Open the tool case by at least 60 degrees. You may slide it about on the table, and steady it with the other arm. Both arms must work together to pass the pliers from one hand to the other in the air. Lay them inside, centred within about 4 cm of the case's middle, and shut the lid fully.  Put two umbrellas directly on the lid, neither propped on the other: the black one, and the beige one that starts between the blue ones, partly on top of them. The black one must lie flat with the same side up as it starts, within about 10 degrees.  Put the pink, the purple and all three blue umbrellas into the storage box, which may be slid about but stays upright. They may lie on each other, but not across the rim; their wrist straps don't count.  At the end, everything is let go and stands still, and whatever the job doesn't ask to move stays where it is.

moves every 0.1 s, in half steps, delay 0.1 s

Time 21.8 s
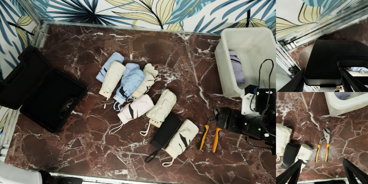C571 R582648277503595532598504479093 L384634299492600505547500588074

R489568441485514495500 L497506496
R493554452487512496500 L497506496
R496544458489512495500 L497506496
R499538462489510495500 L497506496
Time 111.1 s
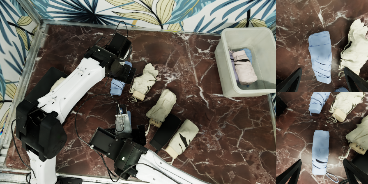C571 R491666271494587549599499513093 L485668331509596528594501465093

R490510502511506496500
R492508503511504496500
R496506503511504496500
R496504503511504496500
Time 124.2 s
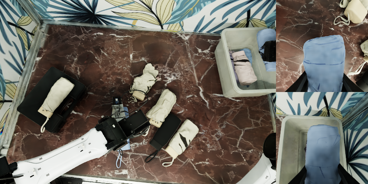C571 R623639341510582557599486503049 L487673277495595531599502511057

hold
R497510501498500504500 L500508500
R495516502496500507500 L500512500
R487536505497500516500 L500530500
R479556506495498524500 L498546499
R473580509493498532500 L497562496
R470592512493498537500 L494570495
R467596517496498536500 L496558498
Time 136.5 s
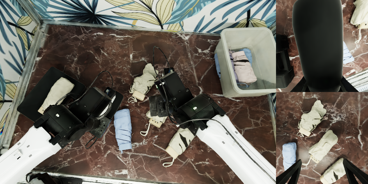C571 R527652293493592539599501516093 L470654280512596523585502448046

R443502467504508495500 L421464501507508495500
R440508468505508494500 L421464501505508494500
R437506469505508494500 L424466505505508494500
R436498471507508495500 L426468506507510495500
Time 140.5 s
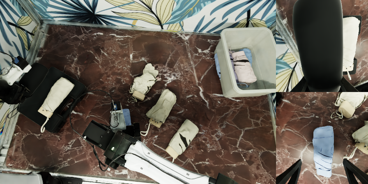C571 R487669272497592540599497513093 L400652304516595526586499449046

hold
R504512511499502502494 L497510501
R507522521499502502494 L497520501
R507528521499502502493 L496546503
R507532517 L496572503
R507540508 L496586503
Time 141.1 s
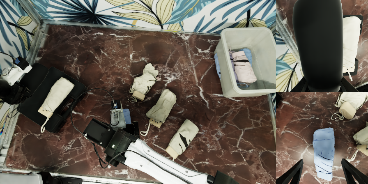C571 R487670273497592540599498513086 L400653305516595526586499449046

R506546501 L493586505
R505556498 L492570512
R504564500 L492560512
R502564501 L492546507
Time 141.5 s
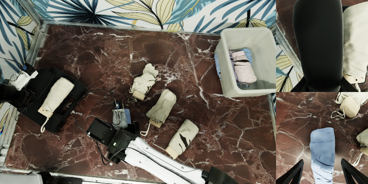C571 R488677274498592540599497512084 L400663304516595527586500449046

R501562503 L494540504
R501548503 L496538498496498500521
R501536503 L497538496494498499521
R503522504501500503494 L498530490492498498514
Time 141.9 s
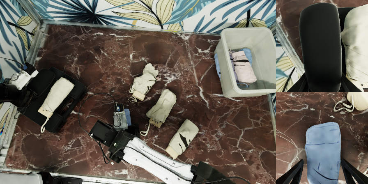C571 R488684274498592539599497512084 L400663306515594529586502449053

R503514504499500502494 L499522484490498497500
R506512501500500500488 L497498479488498497528
R509514500498500499488 L494474475488498497528
R509512500498500499488 L490450471490498497515
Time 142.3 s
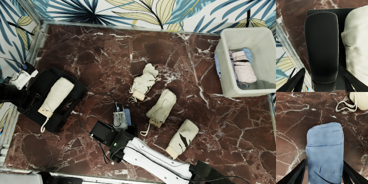C571 R487685274497592540599498512072 L399663306515594529586502449086

R509512500498500499488 L490436471492498498500
R507510499498498499488 L496450467492500498500
R505510498498498499488 L500464469490500497500
R505508498498498499488 L502486472490500497500
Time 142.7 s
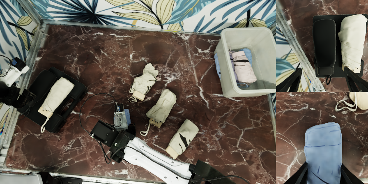C571 R488686274497592540599498512057 L397653305515594530586503449093

R504506495498498499488 L503500477490500497500
R504508495498498499494 L501506480492498498500
R504506495498500499494 L499504484492498498500
R504494495498500499494 L498504486494498499500
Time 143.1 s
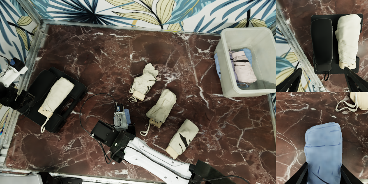C571 R488686274496591540599498513056 L398651303516595529586501449093

R504478495498500499504 L497504487494498499500
R506450496 L497504492
R505420498 L498504495
R505404498 L497502496
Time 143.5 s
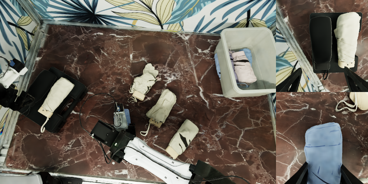C571 R488686274497592539599497513056 L398652302517595527586499449093

R510382507
R514364516506502505500
R514376516508502506500
R530382526510502507500
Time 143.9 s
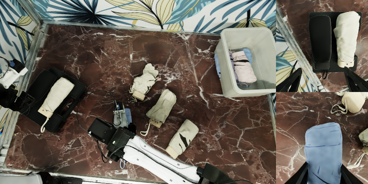C571 R490677274500593536599495513056 L398652302517595526586499449093

R548396530511500505500
R566404537510500503500
R575408543512500503500
R578416541512500503500
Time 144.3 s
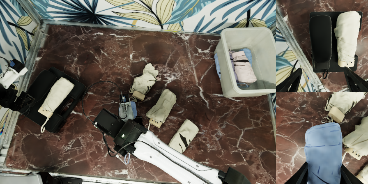C571 R495669277500593538599495512056 L398652302516595526586499449093

R577422538512498503500
R574424536512498503500
R572422535512496503500
R571420537512496503500
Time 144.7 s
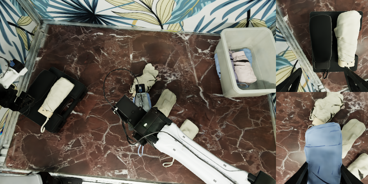C571 R509662285502592539599493510056 L398652302516595526586499449093

R572422535513496502500
R574424536513496502500
R574424534513496502500
R573424533513496502500
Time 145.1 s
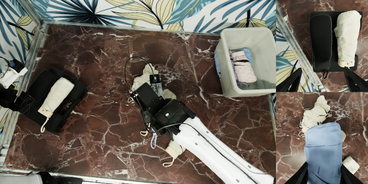C571 R521656292503591541599492510056 L398652302516595526586499449093

R573424533514496503500
R570422534514496503500
R569420536514496503500
R569418536516496503500
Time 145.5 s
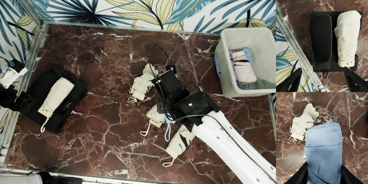C571 R534652297505591542599491509056 L398652302516595526586499449093

R566412539518496504500
R564404542520494505500
R563398544522494506500
R564400542522494504500
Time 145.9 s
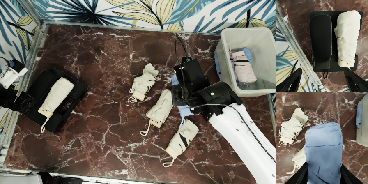C571 R546649303506591542599489508056 L398652302516595526586499449093

R565404541521494503500
R566410539521494503500
R565412541521494502500
R566424542520494501500
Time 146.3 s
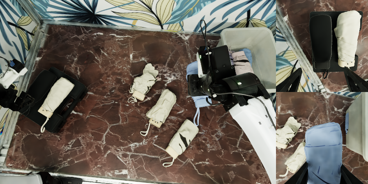C571 R558642310506589545599489507056 L398652302516595526586499449093

R566432543518494500500
R567444546518494500500
R567456549515494501500
R567464549516494499500
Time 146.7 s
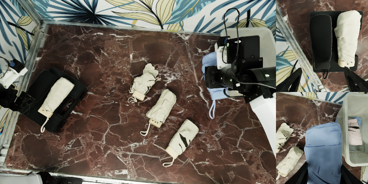C571 R569637314507587548599488506056 L398652302516595526586499449093

R568460556520494501500
R567454558522494500500
R568450562525494499500
R568448565525494499500
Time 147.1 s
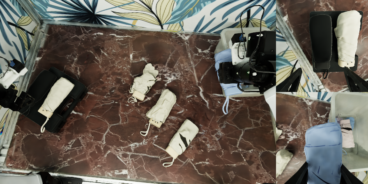C571 R583640319508588546599488506056 L398652302516595526586499449093

R568450565525494499500
R571450564523494498500
R570450561524494496500
R570450561524494496500
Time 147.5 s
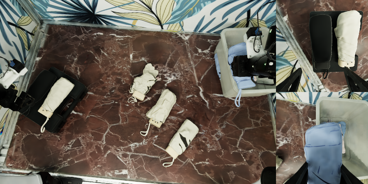C571 R597641326509587549599487505056 L398652302516595526586499449093

R568450560524494496500
R568450560524494496500
R562450555521494497500
R547450545521494497500
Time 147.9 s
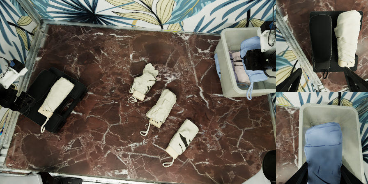C571 R610641333510585552599486504056 L398652302516595526586499449093

R535450537519494498500
R525452530517494497500
R523452531517496497500
R518454527516496499500
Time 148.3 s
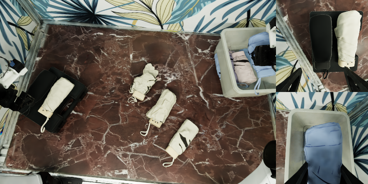C571 R617641337511584554599485504056 L398652302516595526586499449093

R518454522516496499500
R514454520516498499500
R513454520516498499500
R512452521516498499500
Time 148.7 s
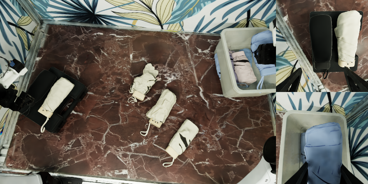C571 R620641339511583554599484504056 L398652302516595526586499449093

R514452522516496499500
R511454519514496498500
R506454514514498498500
R498454513514498498500
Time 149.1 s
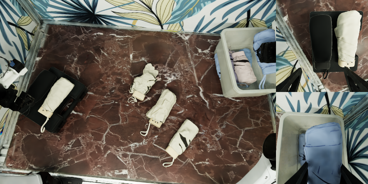C571 R623641340511583555599484504056 L398652302516595526586499449093

R496454513514498498500
R497454514514498498500
R498454513514498498500
R498456513513498500500
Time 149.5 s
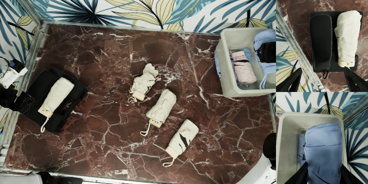C571 R623640341511582556599484504056 L398652302516595526586499449093

R496468509511498501500
R497476505507498499500
R499488502
R500488500
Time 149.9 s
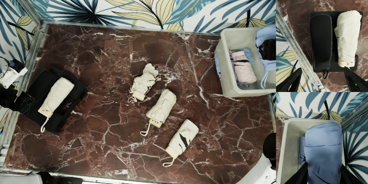C571 R623637342510580559599484505056 L398652302516595526586499449093

R502488501
R502488501
R500488500
R500490500
R500490500
R500490500
R499492497
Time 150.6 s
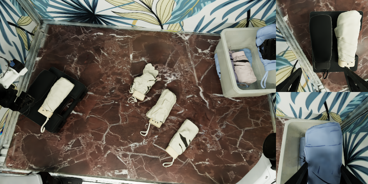C571 R623637342510580559599484505056 L398652302516595526586499449093

R499492497
R501492498
R499494497
R501494498
R501496498
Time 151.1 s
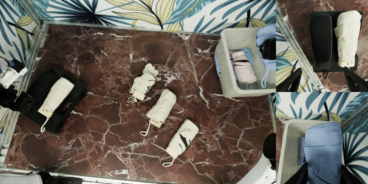C571 R623636342510579560599484505056 L398652302516595526586499449093

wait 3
R500512500496502498500
R502522501495502497500
R505548504487504491500
R508574506479506488500
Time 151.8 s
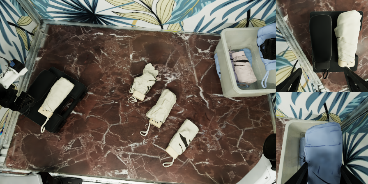C571 R623636342511579560598483504056 L398652302516595526586499449093

R511602510474506485500
R511630514468504484500
R516654517466504488500
R523666516466506488500
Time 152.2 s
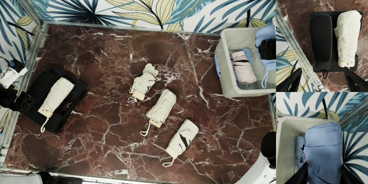C571 R624640343517581556597477504056 L398652302516595526586499449093

R528658511470506489500
R529646510474506489500
R522624509479504492500
R518610504481502493500
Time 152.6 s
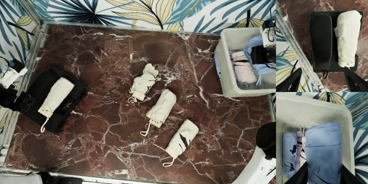C571 R627655345522585547596473505056 L398652302516595526586499449093

R511590501484502497500
R508578497484502497500
R504572495485502499517
R504572493485502499517
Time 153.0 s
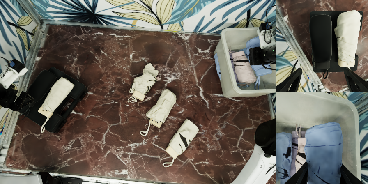C571 R628659346524585547595471505059 L398652302516595526586499449093

R504574493485502499511
R501576489482502500500
R498578486481502502500
R496570485480502504500
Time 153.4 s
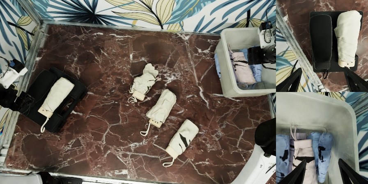C571 R629661347526585547595469504072 L398652302516595526586499449093

R489540481489500508500
R484504483497498510500
R469470472507498521500
R459448457513496533500
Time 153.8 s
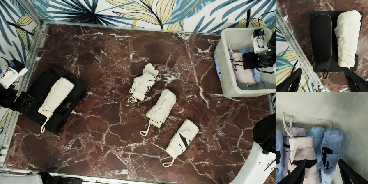C571 R629669346525587542595470505072 L398652302516595526586499449093

R448430443516496544500
R443414443519496547500
R450392444522498542521
R456368445524498537521
